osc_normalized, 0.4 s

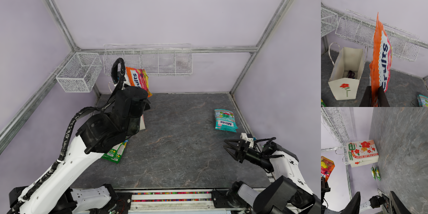R 213 -281 170, 62 74 -27, -22 -17 -96, 45. L 309 149 446, 96 5 -27, 13 -95 30, 9. Camera -47 58 792, 64 -1 -77, -2 -100 0

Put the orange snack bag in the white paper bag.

[0.000, 0.000, 0.000, 0.000, 0.000, 0.000, 0.06, 0.079, 0.243, 0.029, 0.222, 0.109, 0.081, 1.00]
